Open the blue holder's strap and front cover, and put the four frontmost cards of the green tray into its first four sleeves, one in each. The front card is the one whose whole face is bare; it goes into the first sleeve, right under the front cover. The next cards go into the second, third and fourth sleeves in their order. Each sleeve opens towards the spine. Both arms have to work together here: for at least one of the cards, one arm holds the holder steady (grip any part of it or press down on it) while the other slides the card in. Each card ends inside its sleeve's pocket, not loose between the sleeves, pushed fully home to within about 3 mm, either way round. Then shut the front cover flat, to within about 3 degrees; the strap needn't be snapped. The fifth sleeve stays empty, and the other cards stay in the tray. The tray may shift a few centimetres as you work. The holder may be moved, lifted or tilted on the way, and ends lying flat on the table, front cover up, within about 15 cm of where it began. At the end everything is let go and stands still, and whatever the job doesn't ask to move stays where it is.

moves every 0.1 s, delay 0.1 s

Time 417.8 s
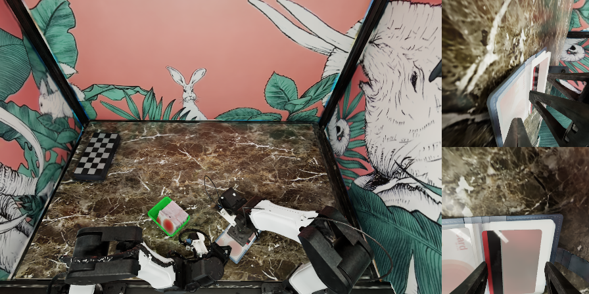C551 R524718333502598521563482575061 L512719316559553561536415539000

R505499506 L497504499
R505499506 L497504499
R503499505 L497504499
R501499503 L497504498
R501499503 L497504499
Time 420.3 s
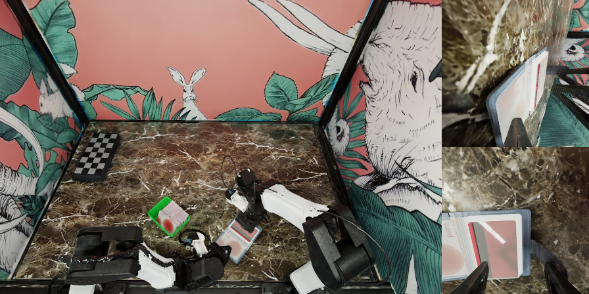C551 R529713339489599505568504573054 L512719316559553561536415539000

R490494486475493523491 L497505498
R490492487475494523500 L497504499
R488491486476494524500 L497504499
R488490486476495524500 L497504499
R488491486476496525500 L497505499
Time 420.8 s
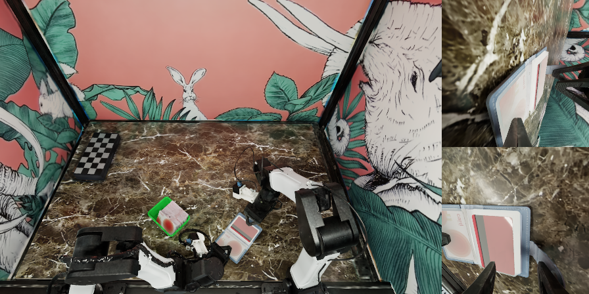C551 R531714340469593480563535569045 L512719316559553561536415539000

R487490487475496525500 L497505499
R487490487475497525500 L497504499
R487488487475497525500 L497504498
R488486487475498525500 L497504499
R488485488475499525500 L497504499
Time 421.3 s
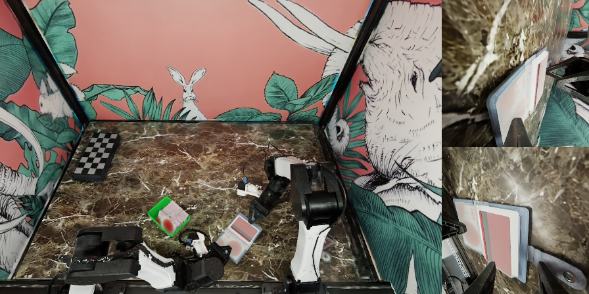C551 R532716342452577458550563559045 L512719316559553561536415539000

R487486487480500520500 L497505499
R486489486485501514500 L497504498
R486490486490501510500 L497504498
R487491486490501507500 L497504499
R487491487490501507500 L497504499
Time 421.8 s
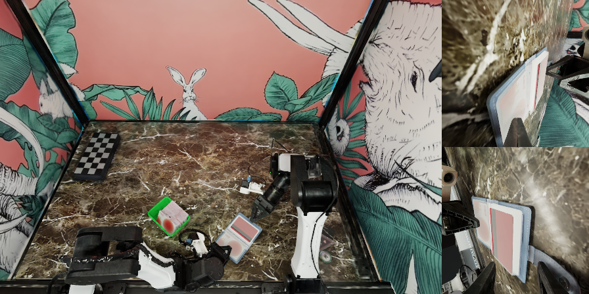C551 R533716342444567452542573553045 L512719316559553561536415539000

R487492487490502506500 L497504499
R486492487490502506500 L497504499
R486492487490502506500 L497505499
R487492487490502506500 L497504499
R487492487490502506500 L497504499
R488492488491502506500 L497504499
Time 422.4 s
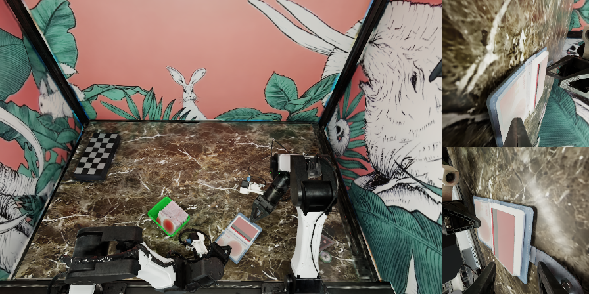C551 R532715341442565450541576551045 L512719316559553561536415539000

R490493490493501504500 L497504499
R493494493496500503500 L497504499
R498494499 L497504499
R501496501 L497504499
R502498502 L497504499
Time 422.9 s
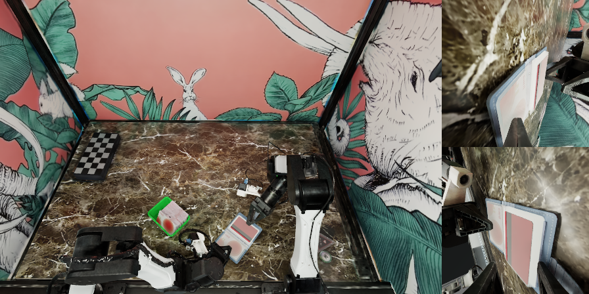C551 R529714338440558446537581545045 L512719316559553561536415539000

R502499503 L497504499
R502499503 L497504499
R501499502 L497504499
R501499503 L497505499
R501499502 L497504499
R501499502 L497504499
R501499502 L497505498
R501499502 L497504499
R501499502 L497504499
R501499502 L497504499
R501499502 L497504498
R501500502 L497504499
L497505499
L497505499
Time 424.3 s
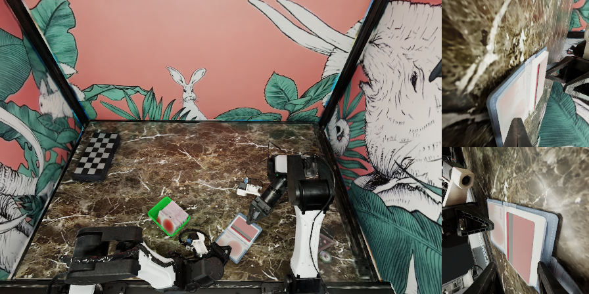C551 R529714338440559446537580546045 L512719316559553561536415539000

L497505499
L497504499
L497504499
L497504498
R501502500 L497504499
R501502500 L497504499
R500502500 L497504499
R500502500 L497504499
R500502500 L497504499
R500502500 L497504499
R500502500 L497504498
L497504499
L497504499
L497504499
L497504499
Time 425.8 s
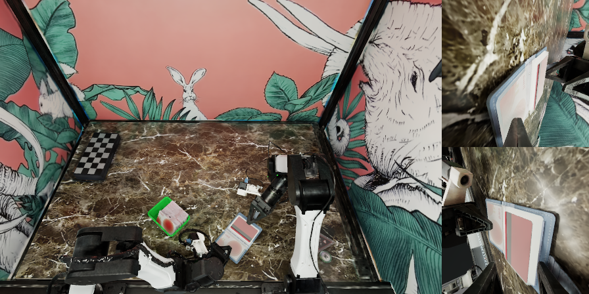C551 R529714339440560447538580547045 L512719316559553561536415539000

L497504499
L497505499
L497504498
L497504499
R495501499 L497504499
R491502499 L497504499
R488502499 L497504499
R485502499 L497504499
R485499498 L497504499
R487497497498502500500 L497504498
R489495496498503501500 L497504499
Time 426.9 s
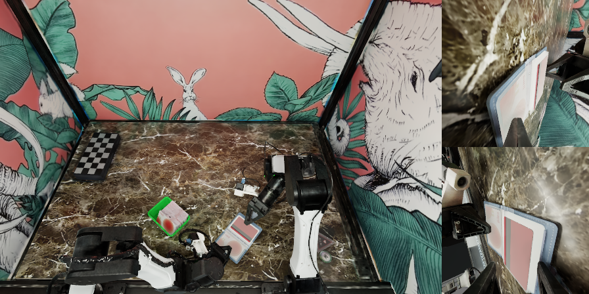C551 R527715339442561446538579549045 L512719316559553561536415539000

R489493494498503501500 L497504499
R488491492498502501500 L497505499
R486489490498502501500 L497504499
R485486488497502502500 L497504499
R485484488498502502500 L497505499
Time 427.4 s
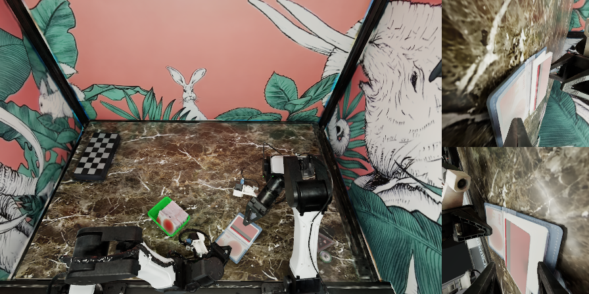C551 R525714337442561447539579548045 L512719316559553561536415539000

R486482489498502502500 L497504498
R486481489498502502500 L497504498
R488484492498502502500 L497504499
R490487494497503502500 L497504499
R492489495497503502500 L497504499
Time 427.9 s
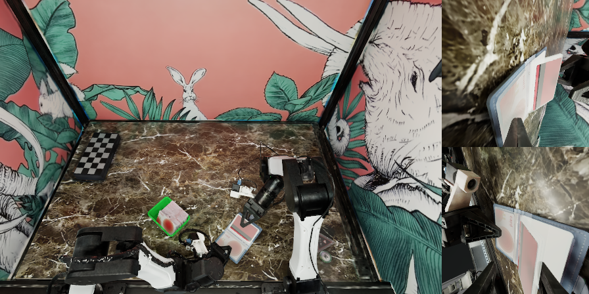C551 R523711335442562447538578549045 L512719316559553561536415539000

R493490495497503502500 L497504499
R493490494497502501500 L497504499
R494490495497502501500 L497504499
R494491495498502501500 L497504499
R496494497 L497504499
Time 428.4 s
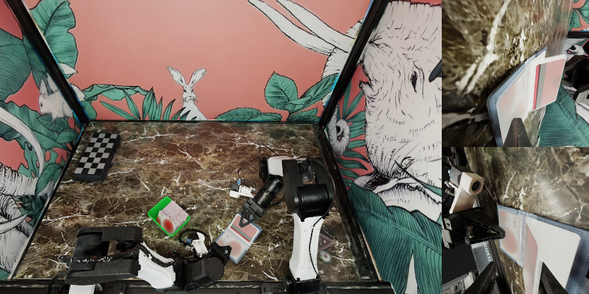C551 R522709335441560447538579547045 L512719316559553561536415539000

R498497498 L497504499
L497504499
L497504499
L497504499
L497504498
R500497496504499497500 L496494499
R498493491507499495500 L495484499
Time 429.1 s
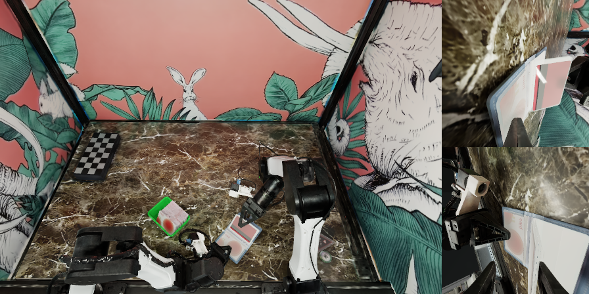C551 R521708334440559447539580545045 L512719316559553561536415539000

R496491488512500492500 L487476502496500505514
R495494490515500489500 L482468505494500506507
R495500494517500486500 L475464511490498507512
R494506497517501485500 L470461517488496507505
R497509502514502487500 L483458517492496500506
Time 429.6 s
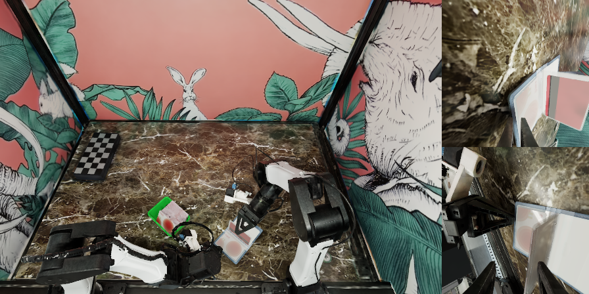C551 R517703325447572455545568557045 L499719316545573551556432548013

R497511504516503486500 L489452517492496497510
R496512505518503485500 L492449518491497497510
R496511506517503487500 L498449519494496494505
R495509509519503487500 L496446521494497494510
R495510511520505486500 L492448520494498497510
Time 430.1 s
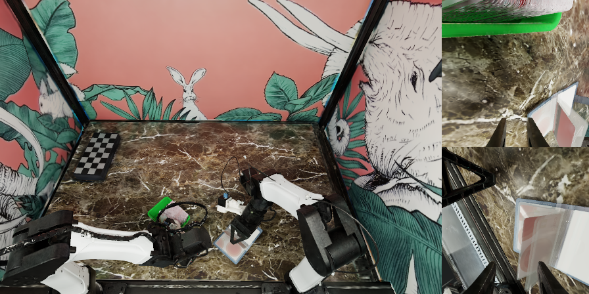C551 R515704320459585466553552567045 L486713318530588537563453562027

R496510510518504487500 L496451521496498496506
R497508513520504487506 L494452524497499496511
R498508517521505486506 L490455524496500497511
R498507517520504488500 L492458525498500496506
R498506518520505488506 L489460527499501496513
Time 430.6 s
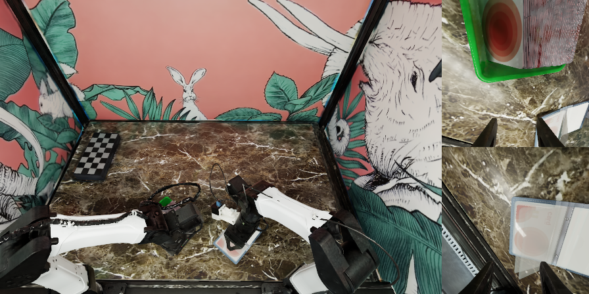C551 R513706316474595481558531575050 L473707322514597519565477572042

R498505520521505488506 L486465527499502497513
R497505519521505489500 L486467530500501497507
R497504518522505489507 L487472531501501498511
R498503519522505490507 L490477530502502498511
R496501519521505491500 L492483530503503498506
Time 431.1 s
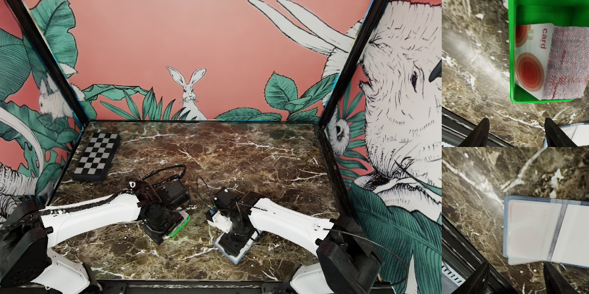C551 R513707315489599497561509579061 L460703325503600502566497575065

R496500520518505494500 L497486530505503497500
R496500521515505497500 L502488530507503496500
R496499521512505499500 L507489531509502495500
R496499519510504500500 L509491532511502494500
R495499517509502501500 L510491532512501494500
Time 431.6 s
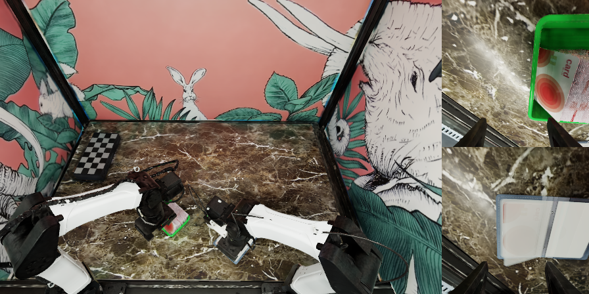C551 R514708316496600505563498578062 L453705325496599490567510574065

R494499516508502501500 L511491533513501494500
R494499514507501502500 L511491533513500494500
R495500510505501501500 L511492534513500494500
R497500506 L511491534513500494500
R498501503 L513489534514500493500
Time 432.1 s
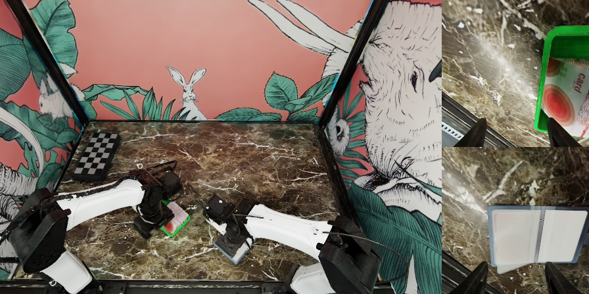C551 R512707320495599513564493576062 L451707325492599486566516573065

L515488533515500492500
L516487533516500492500
L517487533516500492500
L517487533516500492500
L517487533516500492500
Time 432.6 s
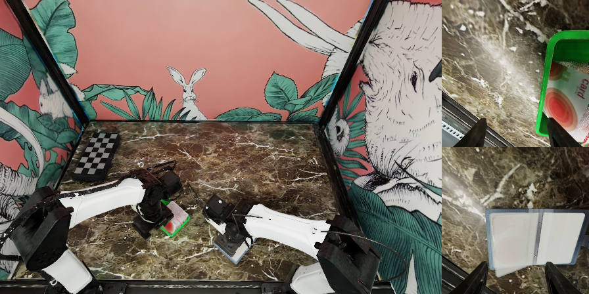C551 R512708321495599513564493576062 L451707326493599485567516573065

L515488531515500492500
L512491526513500494500
L509493519511500495500
L508494514508500496500
L506497509505500497500
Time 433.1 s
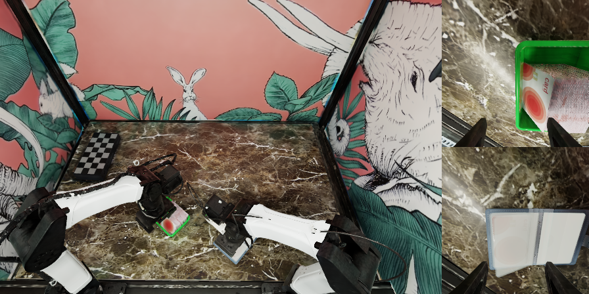C551 R512708321496599513564493576062 L454704333498600497567504574065

L504499504
L502500501
hold
hold
hold
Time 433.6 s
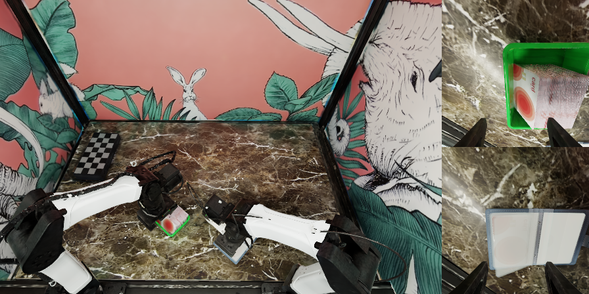C551 R512708321495599513564493576062 L455704334499600499567501574065

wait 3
L500501498
L500501498
L500501498
R499503498505500496500 L499504499
R498505496510501491500 L499508499
R498508496514502488500 L499511500
R501508500517505486500 L499515500
R504508505516506489500 L497516498
R504506509515506492500 L496517497
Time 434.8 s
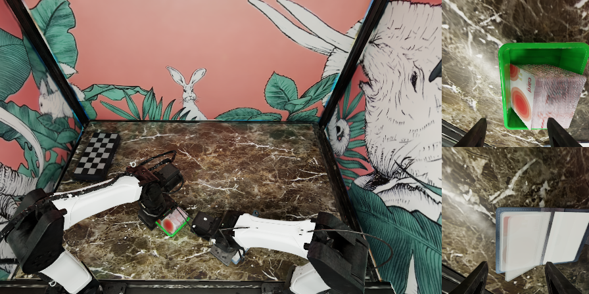C551 R510711316508597524560476577062 L455705335501600500567499574065

R504503511511506495500 L496515497
R505504510508504497500 L497513498
R505506509506503498500 L497513497
R505507508505502499500 L496513497498500502500
R506507506504502498500 L496513496497500502500
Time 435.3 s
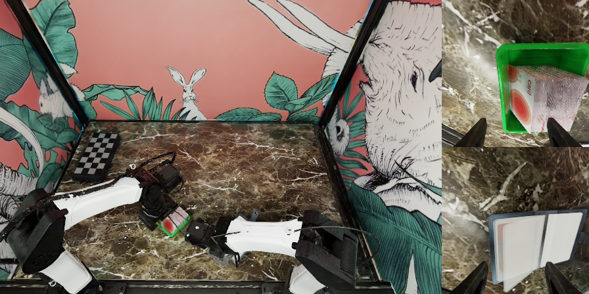C551 R509713318511594531562469572062 L456706335501600501567498574065

R508506504503501498500 L495513496497500502500
R509504503502501498500 L496511497498500502500
R509504503502501498500 L498506499
R509503503502501497500 L499502500
R509503503502501497500
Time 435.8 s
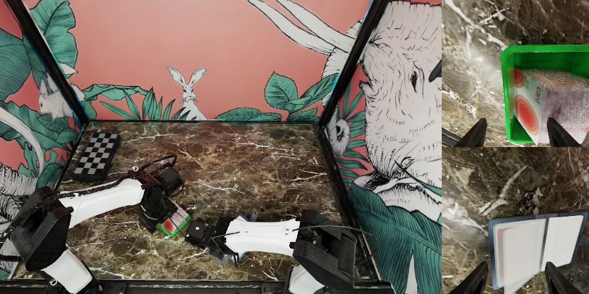C551 R509713319511594532562468572062 L455709334499600499567501574065

R508502502502501498500
R506501502
R503500501
R500499502
R499499501
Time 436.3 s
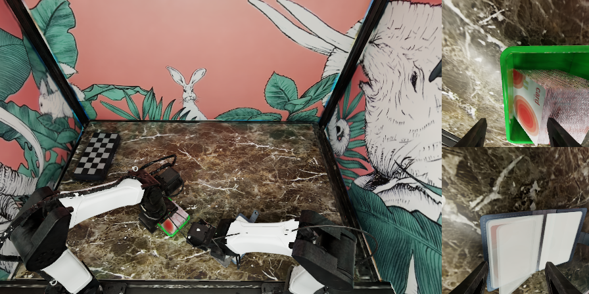C551 R511714319513593533561466571062 L455709334499600499567501574065

hold
hold
hold
R503498503 L500500500500500500460
R506498506 L500500500500500500460
R508497508 L500500500500500500460
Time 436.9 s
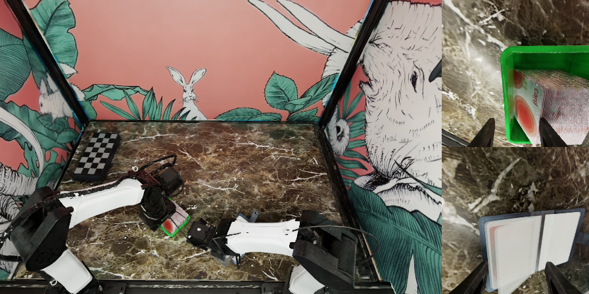C551 R512714320513593534563466570062 L454709334499600499567501574026

R508496508 L500500500500500500474
R506493507499497499500 L500500500500500500484
R506491507498496499500
R508490508494496502500
R510489509490495506500
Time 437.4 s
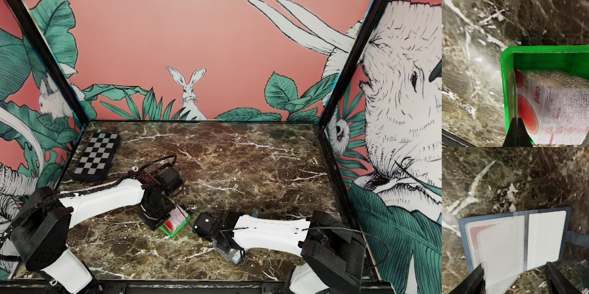C551 R515711324512593534565467568062 L454709334499600499567501574001

R512490513487495509500
R512492514485493510500
R512498515484491510500
R508500514484490511500
R503499512486489511500
